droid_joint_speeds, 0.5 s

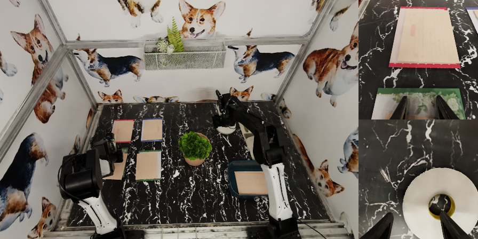R joints 12 138 116 -43 3 6, 551 -179 39, 40 5 -92, 13 -99 0, 66. L joints 15 106 36 30 10 9, 409 388 15, 77 3 -64, 3 -100 0, 40. Camera -121 66 894, 64 -1 -77, -2 -100 -1

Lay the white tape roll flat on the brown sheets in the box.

[0.00, 0.00, 0.00, 0.00, 0.00, 0.00, 0.29, -0.01, -0.38, 0.11, -0.50, -0.01, -0.01, 0.55]
